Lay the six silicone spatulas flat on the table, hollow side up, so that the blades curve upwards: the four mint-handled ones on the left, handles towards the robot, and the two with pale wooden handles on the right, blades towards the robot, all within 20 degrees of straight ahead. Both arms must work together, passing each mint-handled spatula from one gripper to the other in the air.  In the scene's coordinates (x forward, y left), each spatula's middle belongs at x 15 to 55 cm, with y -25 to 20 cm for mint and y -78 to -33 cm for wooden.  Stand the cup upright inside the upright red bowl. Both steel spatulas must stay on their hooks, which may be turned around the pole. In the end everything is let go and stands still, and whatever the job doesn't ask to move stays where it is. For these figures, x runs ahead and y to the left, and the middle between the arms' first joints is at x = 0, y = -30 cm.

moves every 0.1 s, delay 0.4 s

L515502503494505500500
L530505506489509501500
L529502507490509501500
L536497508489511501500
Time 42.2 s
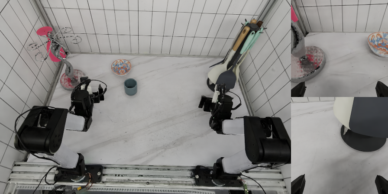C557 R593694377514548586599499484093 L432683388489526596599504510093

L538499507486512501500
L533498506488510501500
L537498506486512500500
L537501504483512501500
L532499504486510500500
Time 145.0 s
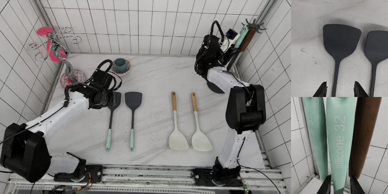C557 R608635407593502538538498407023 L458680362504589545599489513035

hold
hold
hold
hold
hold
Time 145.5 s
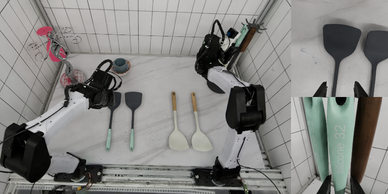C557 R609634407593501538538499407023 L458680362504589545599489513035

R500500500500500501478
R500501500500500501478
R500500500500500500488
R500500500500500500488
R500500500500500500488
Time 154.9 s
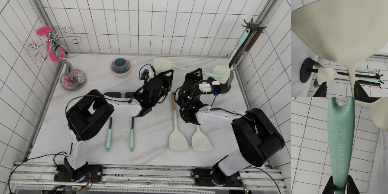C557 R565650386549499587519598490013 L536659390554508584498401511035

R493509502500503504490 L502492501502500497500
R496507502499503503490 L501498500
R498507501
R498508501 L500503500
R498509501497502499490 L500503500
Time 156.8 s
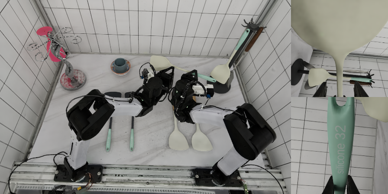C557 R560654387552501586509599493013 L537655391553502585492401507035

L500502499
hold
hold
hold
hold
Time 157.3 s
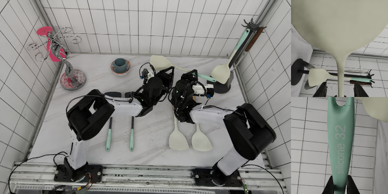C557 R560654387552501586509599494013 L537655391553502585492401507035

L504499505500499499500
L508498509
L509497510500499498500
L509494512500499498492
L507491511500499498492
L507491512
L507493511
L507495511
L507495510
L506493510
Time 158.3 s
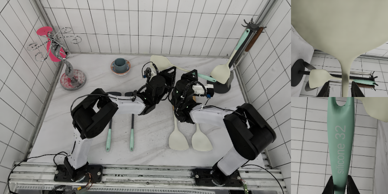C557 R560654386552501586509599494013 L540656393553504585493401509028

L503492508
L501493507
L500493506
L500493506
L500493505
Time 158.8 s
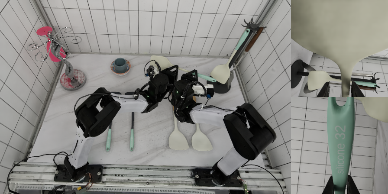C557 R560654386552501586509599494013 L543656396553504585493401509028

L500492505
L500493504
L500496503
hold
hold
hold
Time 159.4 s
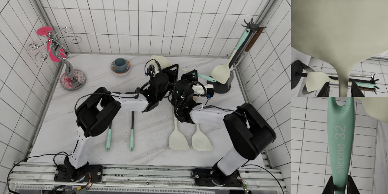C557 R560654386552501586509599494013 L543655397553503585492401509028

hold
hold
hold
hold
hold
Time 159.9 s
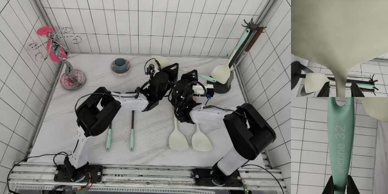C557 R560654386552501586509599494013 L543655397553503585492401509028

L500499499501500499472
L500499499501500499472
L500499499501500500486
L500499500501500500486
L500499500501500500486
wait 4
R500500500500500500522
R500500500500500500522
R500500500499500500518
L500497499
L500497499
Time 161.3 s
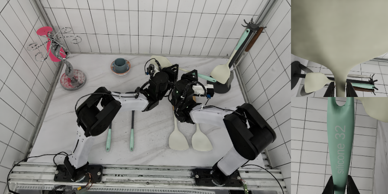C557 R560654386552501586509599494014 L543655397553503585491401509015

L500497499
R494499488 L500497499
R488498475 L500497499
R493497470496502494500 L500498499
R505495471491506488500 L500498499
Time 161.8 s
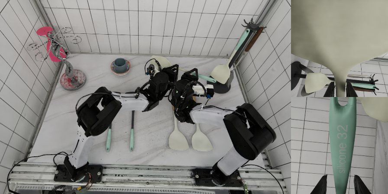C557 R560654386552501586508599493033 L543655397553503585492401508015

R516495481488508484500 L495506511497500505490
R518496486486508481500 L491515523495500511490
R516500491487507482500 L489519528493500514490
R516499496485507481500 L480525527492501518490
R518497499484507479500 L475534520489503522490
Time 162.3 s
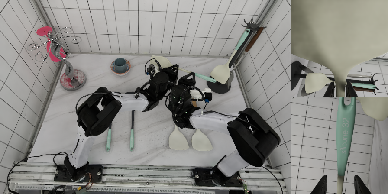C557 R557653379551502586513599490033 L543655397553503585492401508015

R516494500488506484500 L482533510489504519490
R516489503489506485500 L476527502489506519490
R515487505488506484500 L471519495490508518490
R515487506489506485500 L471512491492508516490
R516487506489506485500 L463505488492508515490
